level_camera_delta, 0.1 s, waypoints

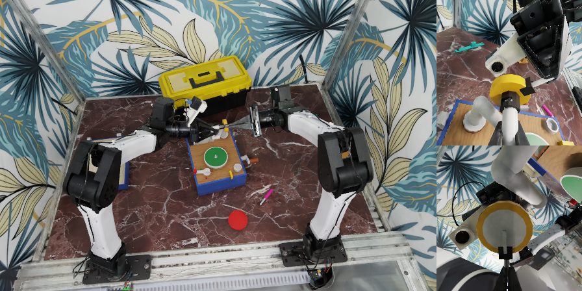R 32 660 511, -99 10 -13, 16 61 -78, 4. L -26 706 524, 96 25 14, 23 -37 -90, 13. Camera 882, -1 84 55, 100 1 0

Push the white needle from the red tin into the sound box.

R499504504500500500496 L500500500500499500487
